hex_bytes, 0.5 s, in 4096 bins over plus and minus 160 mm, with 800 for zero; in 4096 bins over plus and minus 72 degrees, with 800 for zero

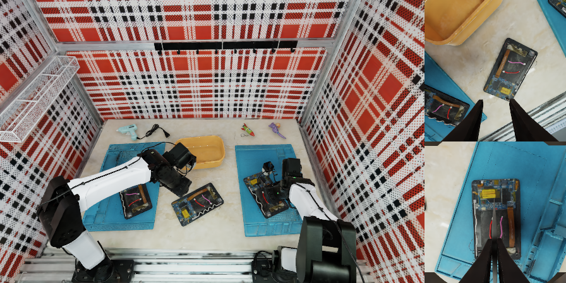R 223 807 405, -15 91 38, 93 0 36, 7. L -133 743 398, 15 97 20, 81 0 -58, 43. Camera 873, -1 76 65, 100 2 0

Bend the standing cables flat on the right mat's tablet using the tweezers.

7F77FD8037FB8007FEFFF800800800800800800838
